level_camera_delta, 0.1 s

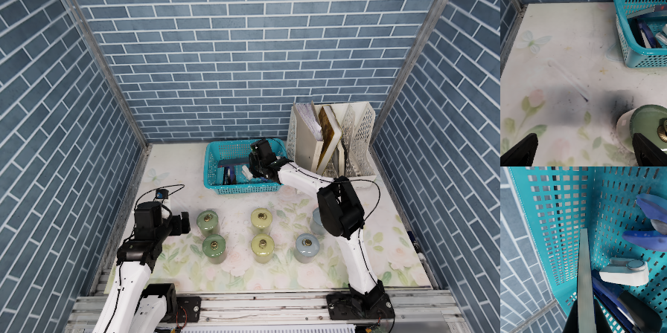R -3 767 649, -31 64 70, 10 76 -64, 9. L -281 734 381, -1 66 75, 100 -1 2, 89. Camera 883, -1 78 63, 100 2 0

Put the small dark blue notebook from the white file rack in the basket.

R494496514507500503491 L500500500500500500501
